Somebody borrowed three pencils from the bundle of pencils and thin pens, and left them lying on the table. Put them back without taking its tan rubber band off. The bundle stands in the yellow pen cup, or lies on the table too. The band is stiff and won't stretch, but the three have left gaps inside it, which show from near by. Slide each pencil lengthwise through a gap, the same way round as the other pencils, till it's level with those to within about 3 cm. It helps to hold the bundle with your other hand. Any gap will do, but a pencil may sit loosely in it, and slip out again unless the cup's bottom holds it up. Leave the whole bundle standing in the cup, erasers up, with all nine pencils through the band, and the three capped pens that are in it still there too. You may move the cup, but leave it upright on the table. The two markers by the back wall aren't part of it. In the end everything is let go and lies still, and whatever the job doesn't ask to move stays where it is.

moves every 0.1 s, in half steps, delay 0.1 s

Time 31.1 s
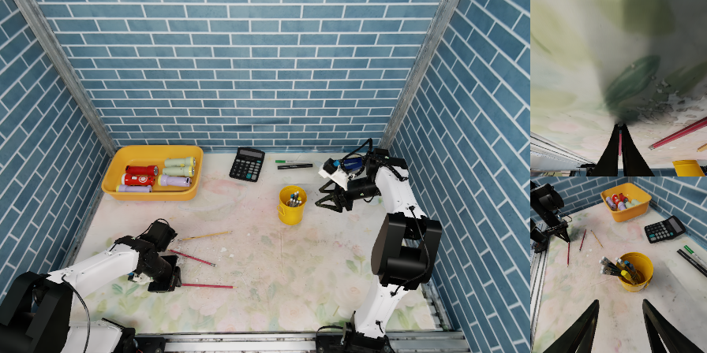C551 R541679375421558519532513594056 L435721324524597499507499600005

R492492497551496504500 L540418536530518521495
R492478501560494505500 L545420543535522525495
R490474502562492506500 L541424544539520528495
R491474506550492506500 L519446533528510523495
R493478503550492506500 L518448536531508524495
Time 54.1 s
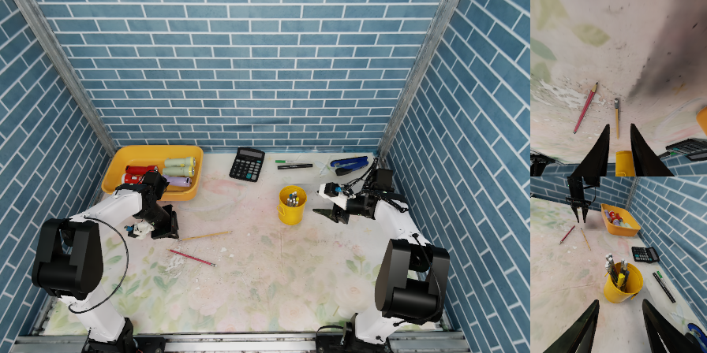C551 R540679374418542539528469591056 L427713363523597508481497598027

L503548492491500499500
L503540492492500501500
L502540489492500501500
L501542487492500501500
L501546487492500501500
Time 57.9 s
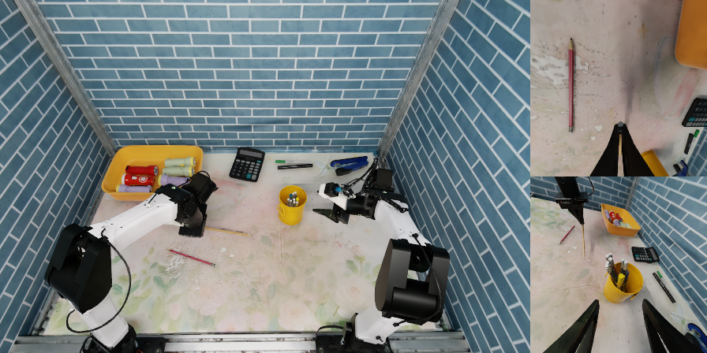C551 R540679374418542539528469591056 L449701365493594532515469594005

L523402525555510530495
L522400524557510529495
L523398521558510529495
L528394521560512528495
L530392521560514526495
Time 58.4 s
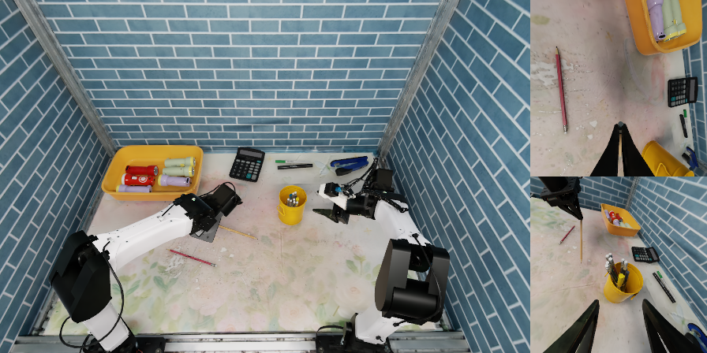C551 R540679374418542539528469591056 L458691363479580557538453580005

L532388522561514523495
L533384519561516523495
L534382517560516522495
L537380513560518522495
L539380511560518522495
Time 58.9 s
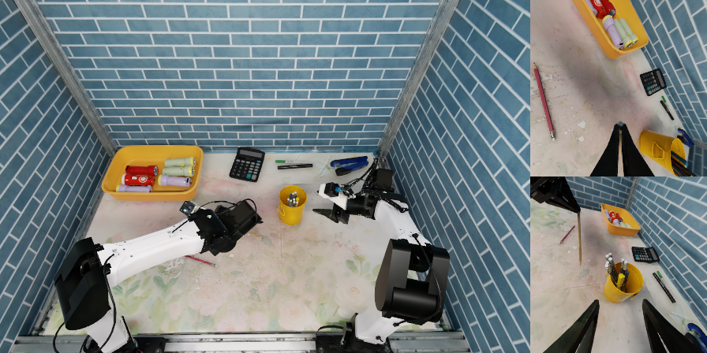C551 R540679374418542539528469591056 L467681362478560577557444561005

L542378507559516524495
L542380503555516526495
L542378498554514528495
L545376495552512529495
L546372491549510532495
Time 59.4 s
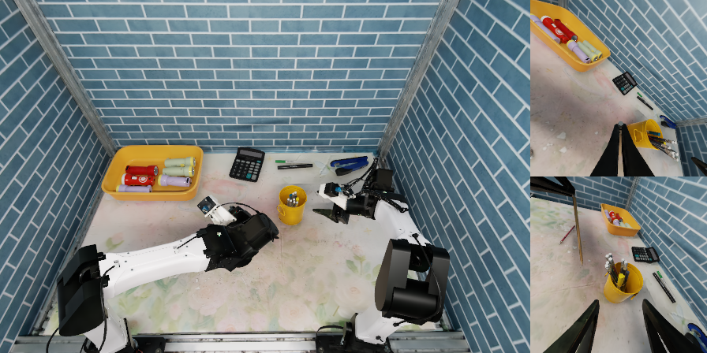C551 R540679374418542539528469591056 L480666360484534593576444533005

L548370485545508534495
L551368482542506537495
L554368479539504539495
L559368475535504540495
L560368472531504540495
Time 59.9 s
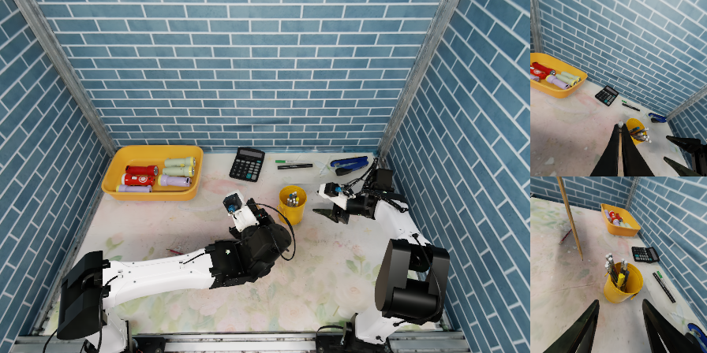C551 R540679374418542539528469591056 L494650355491510599592464512005

L558364473530506538495
L555360476528508534495
L552368486529510531495
L552376497531514531495
L547402510531516524495
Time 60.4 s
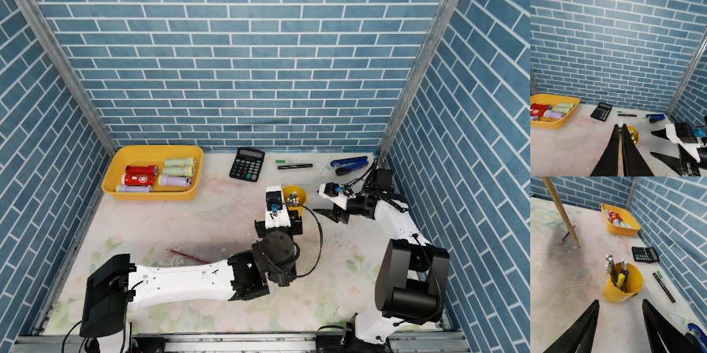C551 R540679374418542539528469591056 L509633351499494600600491500005

L541426518528518517495
L534440521523516510495
L523448519519514503495
L506456521516510496495
L495466519513506490495
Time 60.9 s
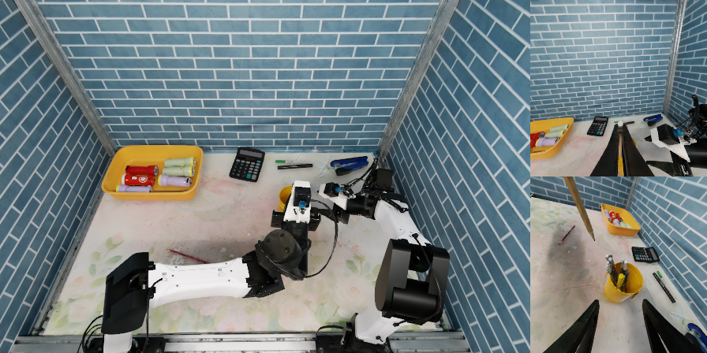C551 R540679374418542539528469591056 L518629353510487599599507491005

L492474518510504487495
L491482516510504487495
L491484516508502488495
L489488517508502488495
L489490517508502488495
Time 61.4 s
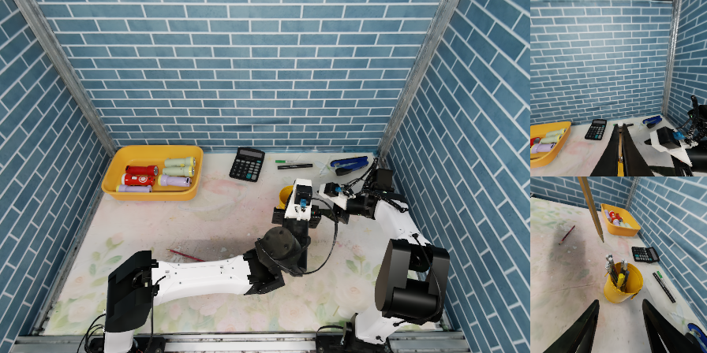C551 R540679374418542539528469591056 L519630354511485598599506489005

L488486513506502489495
L487482511506502489495
L488478507506502489495
L486478508506502489495
L487478510506502489495
L486478508506502487495
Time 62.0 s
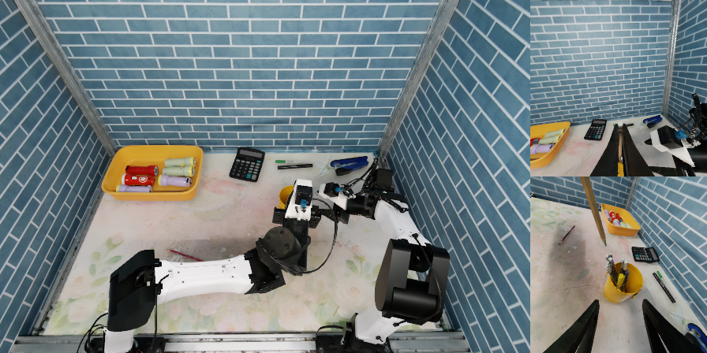C551 R540679374418542539528469591056 L520631355512485598599507489005

L486476508506500487495
L488478503505500490495
L493482498503500492495
L495486498
L495490498
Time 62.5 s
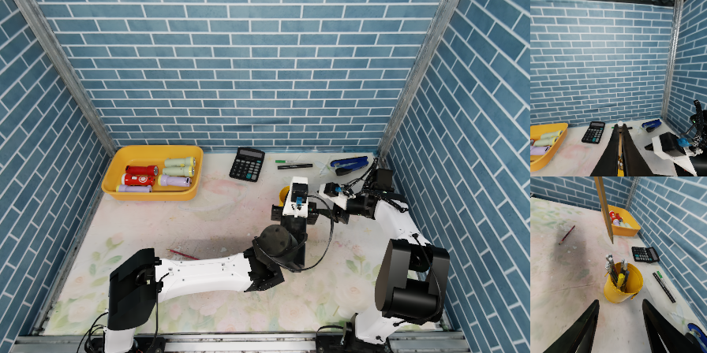C551 R540679374418542539528469591056 L518629356511482598599502489005

L497492499
L497494499
L497494499
L497494499
L497494499
L497494499
L497494499
L497494499
L497494499
L497496499
hold
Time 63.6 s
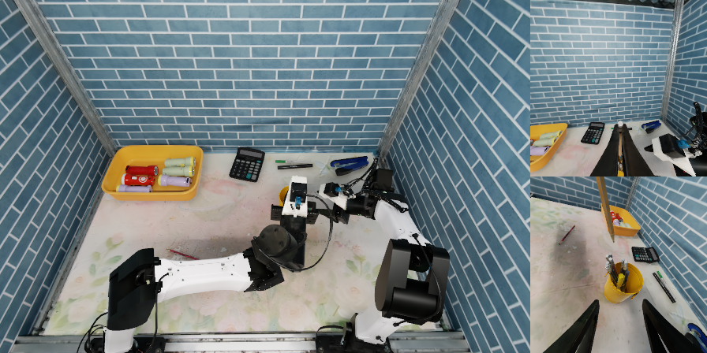C551 R540679374418542539528469591056 L518629356511481598599502489005

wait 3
L501506502502502499495
L502510506
L503518507
L503524512
L503530514
L506534515
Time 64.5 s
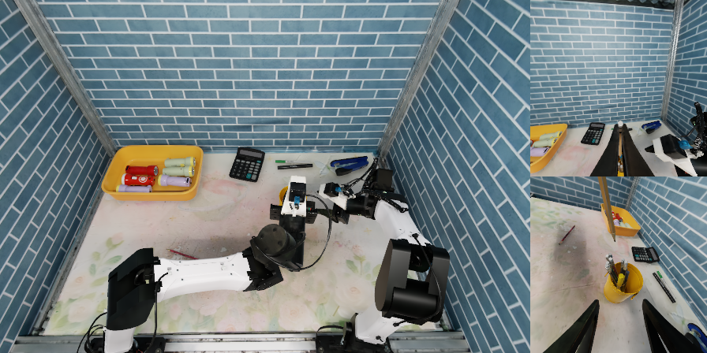C551 R540679374418542539528469591056 L517629357511481598599502489005

L508538514
L510544515
L513552516
L514558518
L516566519
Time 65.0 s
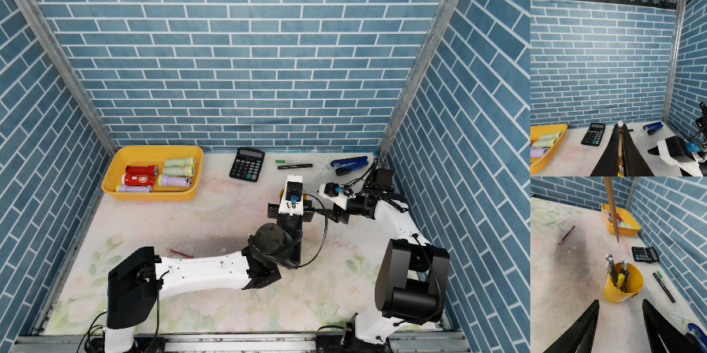C551 R540679374418542539528469591056 L516631359511480597599501489005

L519572521
L521572520498502501495
L519572521
L519570521
L517570521
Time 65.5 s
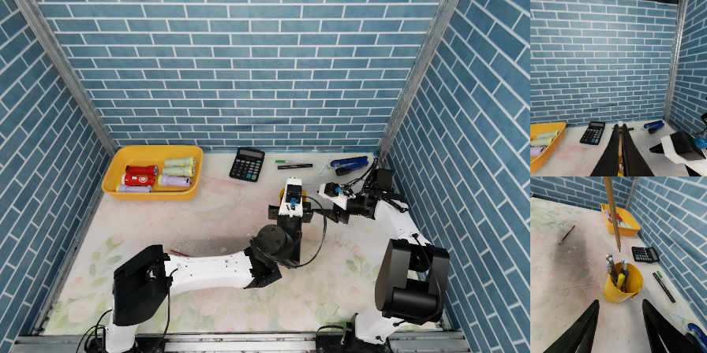C551 R540679374418542539528469591056 L517637361511480597599501489005

L517570521497504499495
L517572521
L517572521
L517574521
L517574521
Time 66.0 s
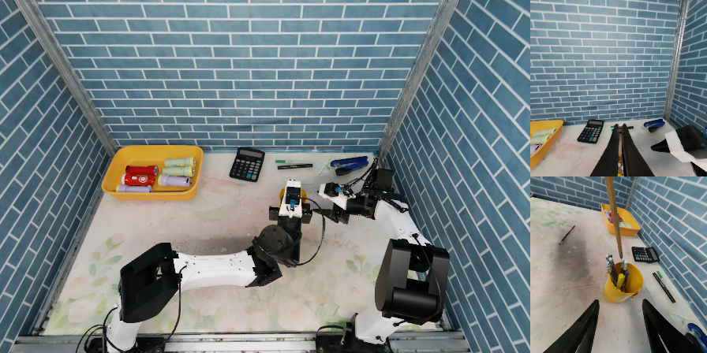C551 R540679374418542539528469591056 L517643364511480597599501489005

L516572519
L514566518
L511556513
L511554513
L511554513496502501495
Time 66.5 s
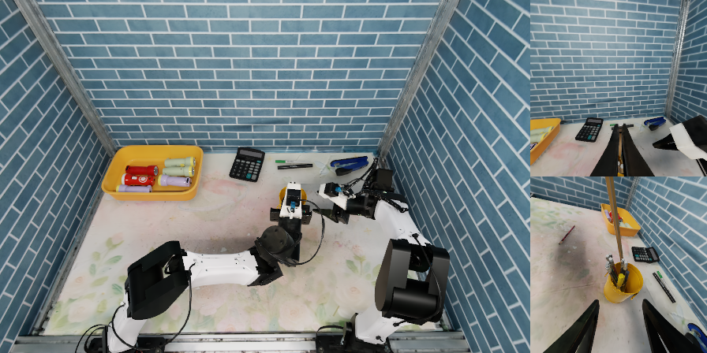C551 R540679374418542539528469591056 L518647366511480597599501489005

L512560515
L512564515497500503495
L514562514
L513556510
L510546509
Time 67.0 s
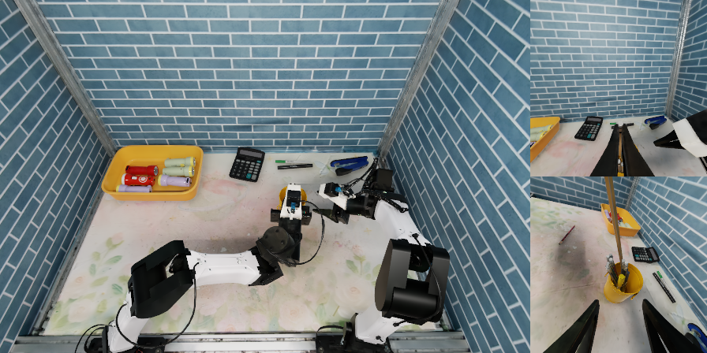C551 R540679374418542539528469591056 L519651368511481598599501489005

L507538508
L507536508
L507536508
L507534506
L506524504
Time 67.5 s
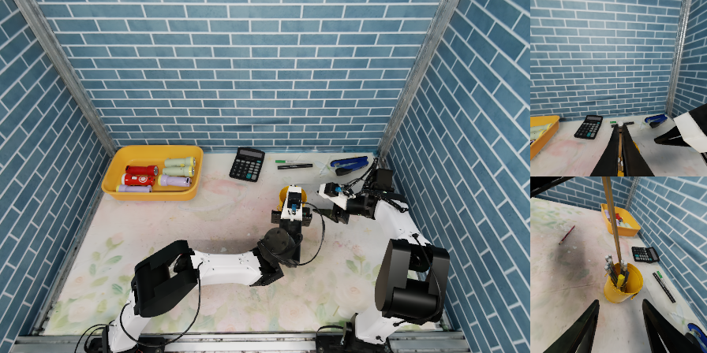C551 R540679374418542539528469591056 L519654368511482598599502489005

L503512501
L500502500
hold
hold
hold
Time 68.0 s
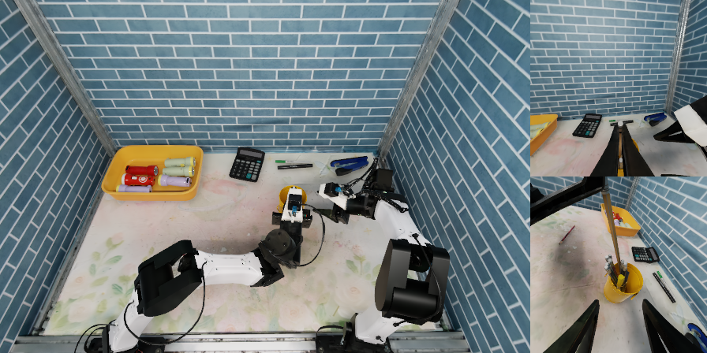C551 R540679374418542539528469591056 L520655369511482598599501489005

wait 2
L498506501
L495512504502502499495
L495520509
L496526512
L502526516502502495495
L507524519503502492495
L508530520504502494495
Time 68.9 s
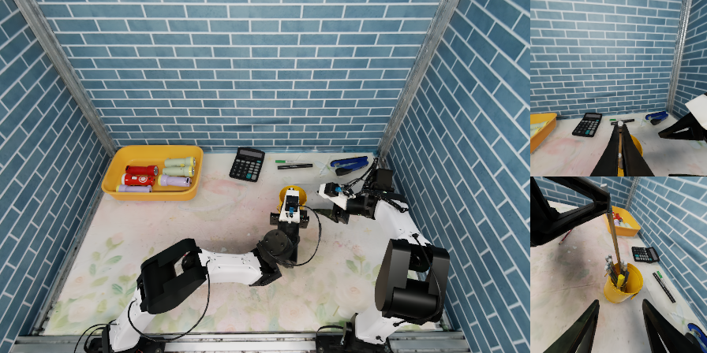C551 R540679374418542539528469591056 L518660371512481597599501488005

L511534522
L511530517
L510536515
L510542515496498506495
L508546516495498509495
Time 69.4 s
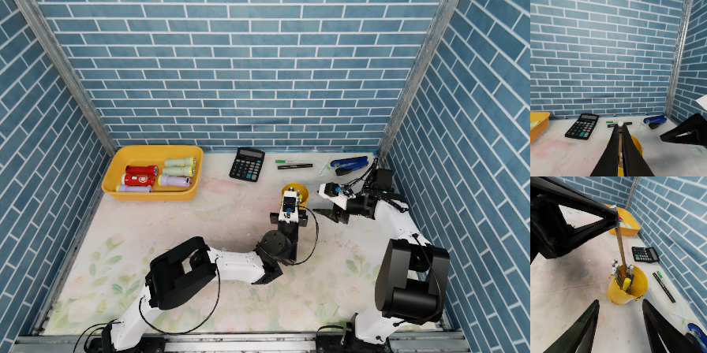C551 R540679374418542539528469591056 L519663374512477597599496487005

L509548518493496509495
L507544517494496511495
L504544511492496512495
L503544507492496514495
L502548506491496514495
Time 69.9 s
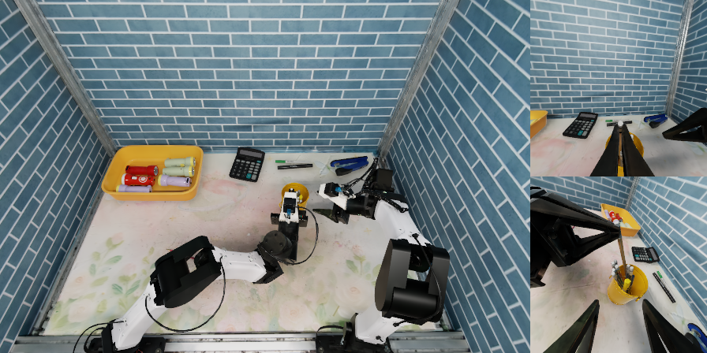C551 R540679374418542539528469591056 L519666375512477597599496487005

L500548504491496516495
L500548504491496516495
L501546504491496514495
L502546506491496514495
L502546506491496514495
L501544504491496516495
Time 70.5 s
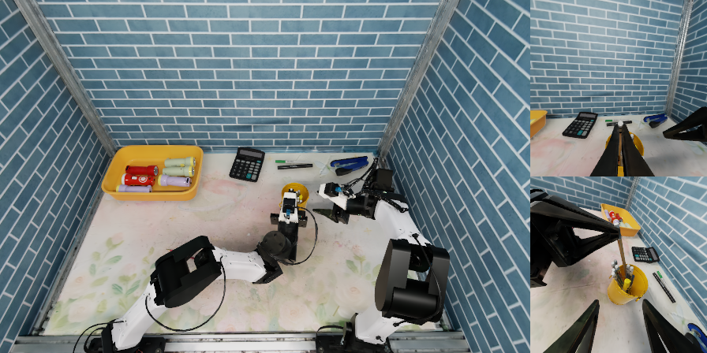C551 R540679374418542539528469591056 L519667375512477597599496486005

L501538502492496514495
L503530501494496511495
L501522502495496509495
L500514500496498506495
L498504501
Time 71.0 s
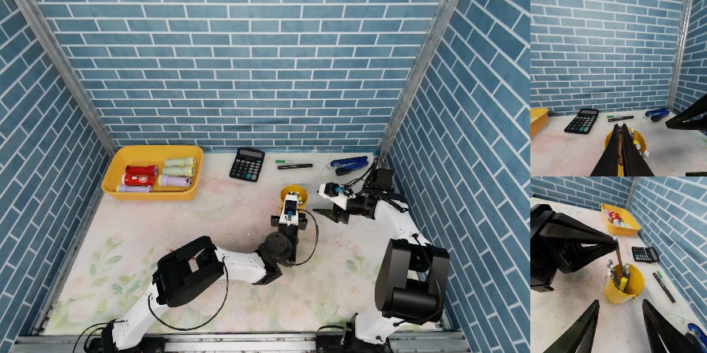C551 R540679374418542539528469591056 L520672376512481597599501488005

hold
L499490498
L499488498
L499486498
L499486498
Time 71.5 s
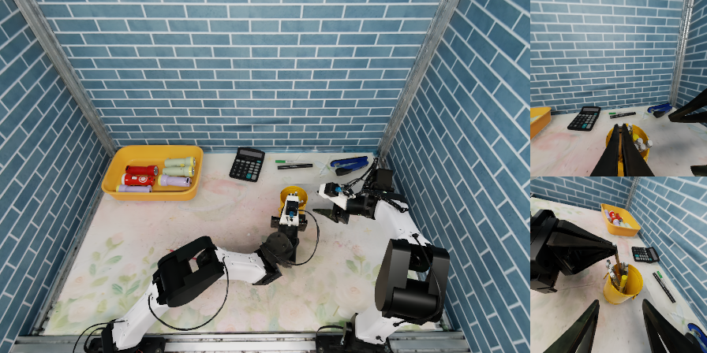C551 R540679374418542539528469591056 L520673376512483598599503488005

L499486498
L499486498
L499486498
L499486498
L499486498
L499488498
L499488498
L500488500
L500488500
L500488500
L499488498501500497514
L498488501501500497511
L500488500501500497508
L500488500
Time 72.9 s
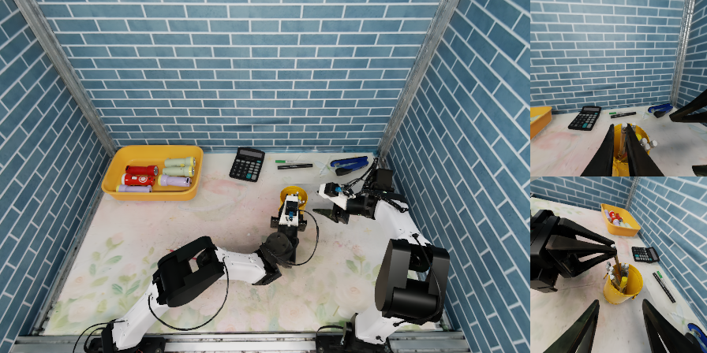C551 R540679374418542539528469591056 L519673376512483598599503489016

L502488499
L500488500
L499468486500502500500
L496446474499502503500
L485448467492508514500
L482460460487514522500
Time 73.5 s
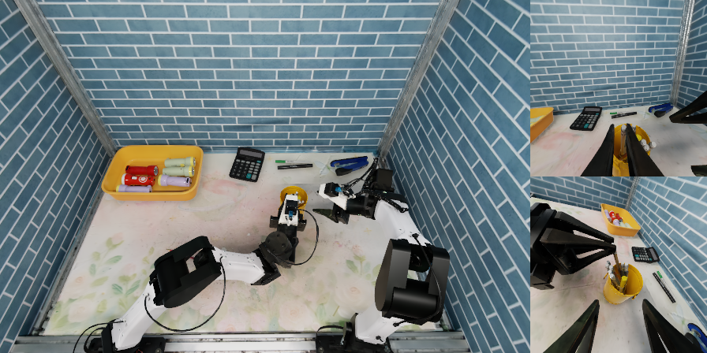C551 R540679374418542539528469591056 L518669374513484598599505488016

L477492464481520533500
L482518471475524540500
L485540474473528545500
L484550476469528547500
L482554475469528547500
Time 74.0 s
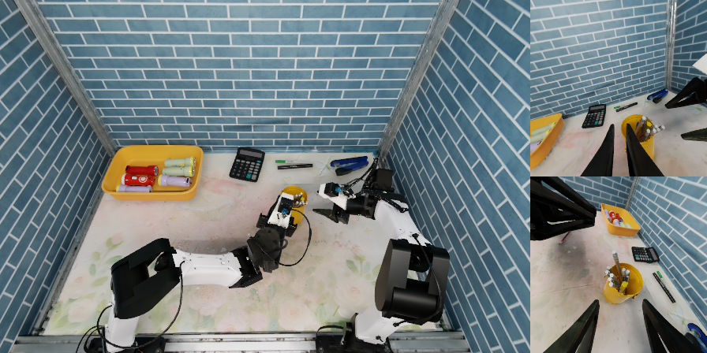C551 R540679374418542539528469591056 L512666367526501596594524474016

L475554480469526547500
L469558482469526547500
L467560481469526547500
L462562479467526547512
L460562475467526547512
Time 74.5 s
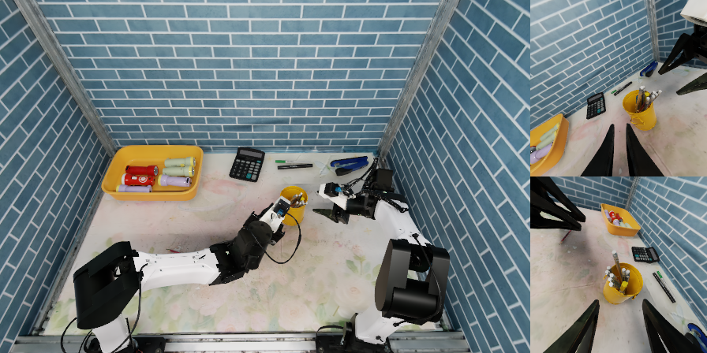C551 R540679374418542539528469591056 L506673364537525589580541456020

L457560472468528549507
L454560471468528549500
L452562470468528551500
L452562470468528549500
L451556468470528548500
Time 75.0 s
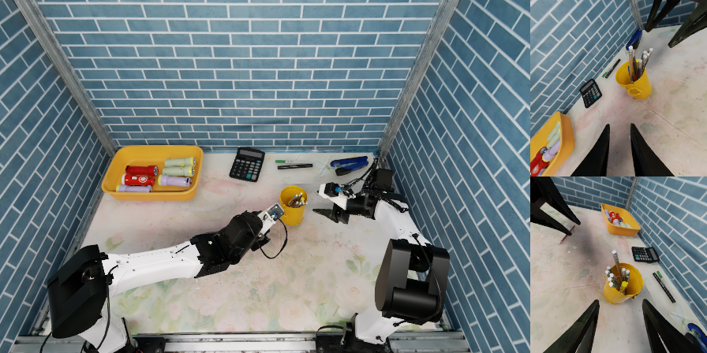C551 R540679374418542539528469591056 L496683359538555575556551435027

L453546469471528546500
L453534469472528543500
L454526471471528541500
L452528470471528541500
L448530467471528541500
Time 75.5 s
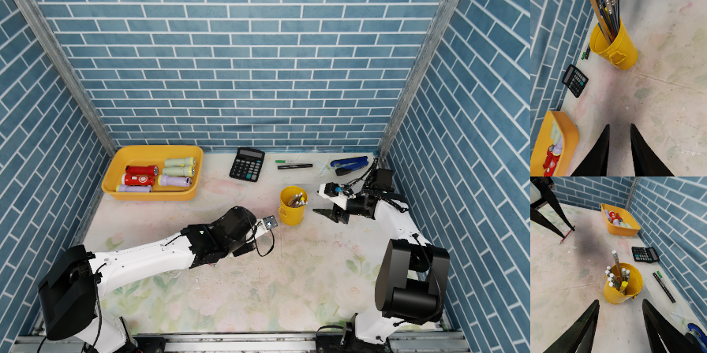C551 R540679374418542539528469591056 L488690355531574560534550420027

L446532465469528542500
L443534464470528544500
L444534466468528545500
L443540464466530545500
L440548463464530546500
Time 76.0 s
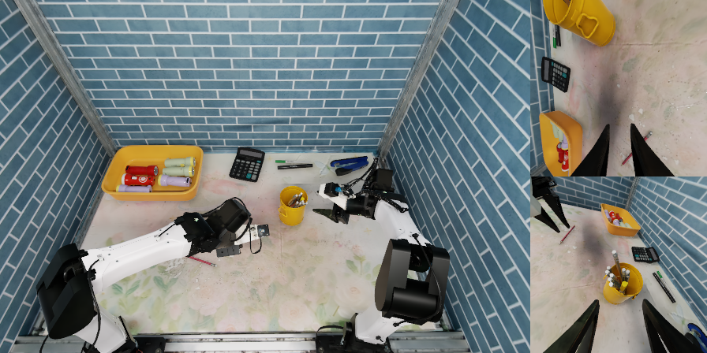C551 R540679374418542539528469591056 L478693350519588543510542410027

L436552463463528549500
L436550463463528549500
L436544463464528546500
L452532471473522534500
L454528471474520532500
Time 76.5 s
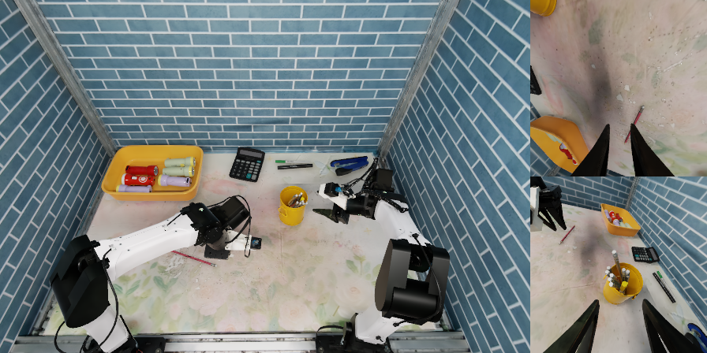C551 R540679374418542539528469591056 L467700345500597526487525404027

L460526475475518529500
L459526477475516529500
L467524483479512523500
L467520483481510523500
L471516486485510521500
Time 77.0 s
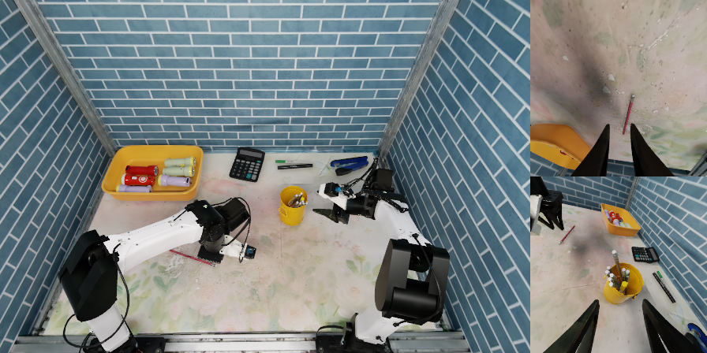C551 R540679374418542539528469591056 L462703342489598516476513404027

L471516488485510521500
L471518488485508521500
L470518488485508521500
L470516488485508521500
L472514489486506518500
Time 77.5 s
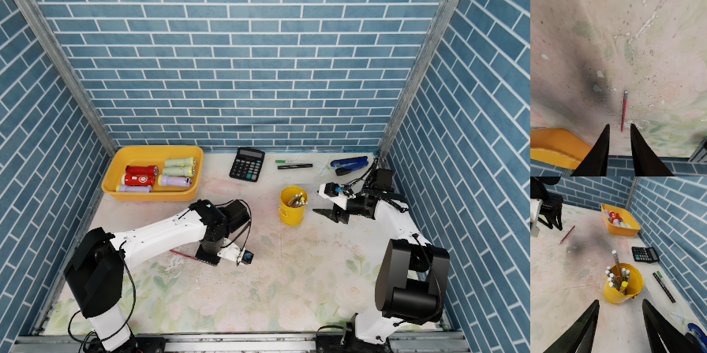C551 R540679374418542539528469591056 L460705341484598512471507405027

L477510492489504515500
L482508492490502513500
L484508493491502510500
L485508495491502510500
L485508495491502510500
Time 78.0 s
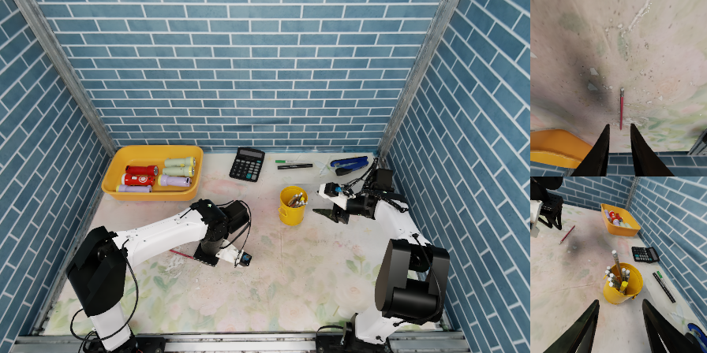C551 R540679374418542539528469591056 L458705341480598510469503405027

L488508496493500509500
L491504495496500506500
L497500497
hold
hold
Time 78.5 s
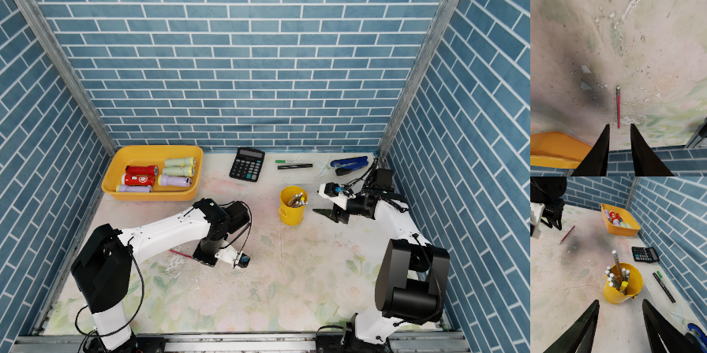C551 R540679374418542539528469591056 L457706340477597507468500405027

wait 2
L506526500
L511546500
L513562501
L511556500
L511548502
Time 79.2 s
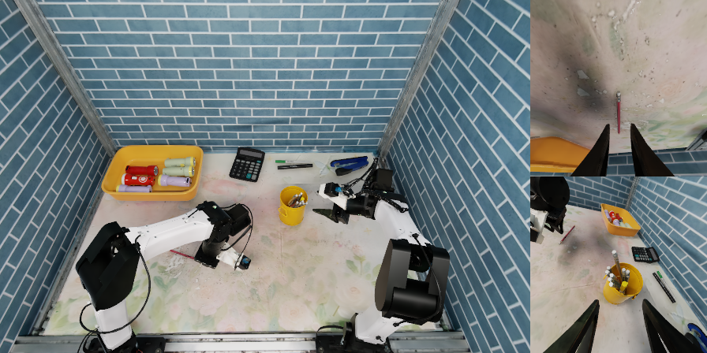C551 R540679374418542539528469591056 L457712340476597506468498405027

L511540502
L510538498
L507536495
L507532495
L505526496
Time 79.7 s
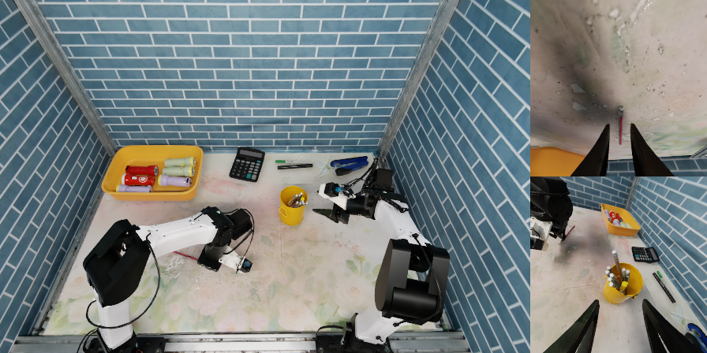C551 R540679374418542539528469591056 L458717341477597507468499405027

L505526496
L502526495
L502530495
L502524493
L502520493
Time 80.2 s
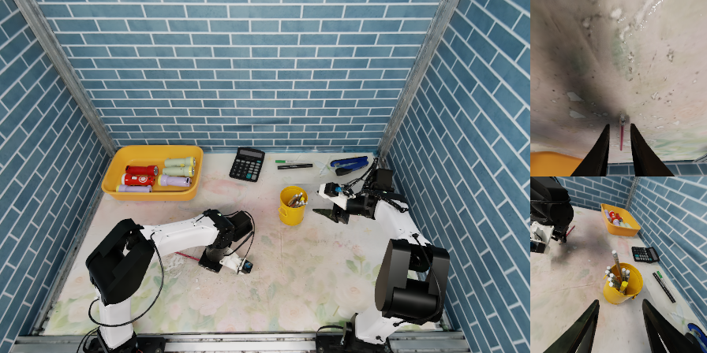C551 R540679374418542539528469591056 L459720341477597507468500405027

L502514493
L502512493
L502512493
L501512491
L500510494
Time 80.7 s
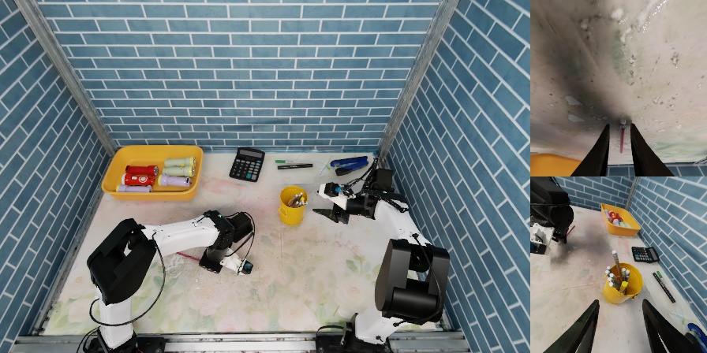C551 R540679374418542539528469591056 L459721341477597508468500405027

L500506496
hold
hold
L500502500500500500472
L500502500500500500472
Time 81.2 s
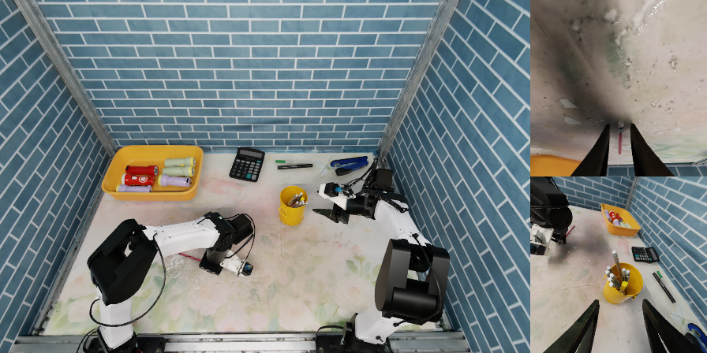C551 R540679374418542539528469591056 L458722340476597508468500405011

L501502502500500500489
L501502502499500498495
L501502502499500498495
L501502502499500498495
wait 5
R515506500492492512500 L509474501502500495495
R532514500485482521500 L518444502503498492495
R529514502486484520500 L536422503510494481495
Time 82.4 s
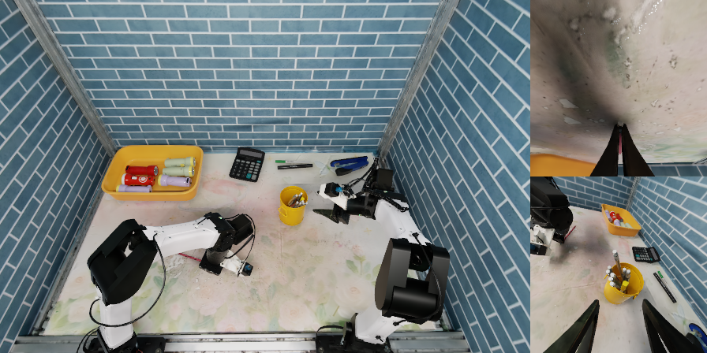C551 R542679375417541537527472592056 L459721340476597508469500405005

R512510491489488517500 L554402507516490470495
R491498476496490512500 L550410502516490470495
R487490484499492509500 L555408502519490467495
R493492492498496507500 L557410503518488465495
R494492496500496506500 L552418506517488467495
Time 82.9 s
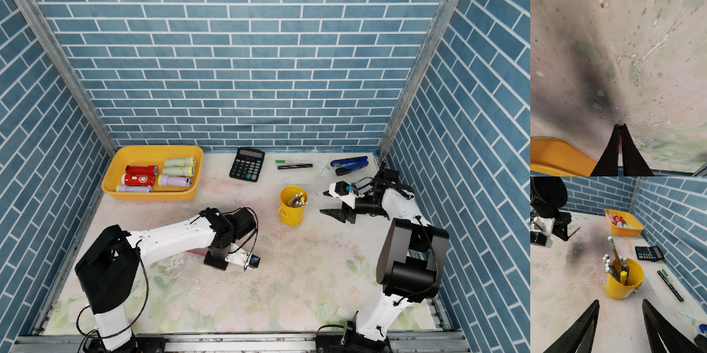C551 R545681374413539532524477594056 L467710341489598515474512404005

R496492500 L562408510521488462495
R496496501 L567402512524486458495
L563408512521488462495
R498504501 L568402514523488459495
R500506500 L569398516524486456495
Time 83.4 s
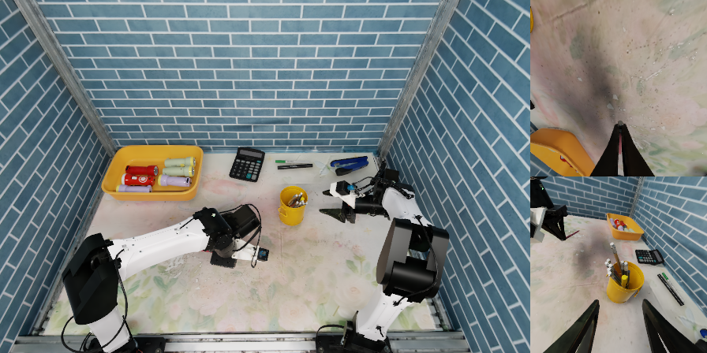C551 R544680374412536531524477594056 L476700341504597525484525405005

R500504500 L561404513523488459495
L567396512526488456495
L570388515527488455495
L564394516526488457495
L565386518527488455495
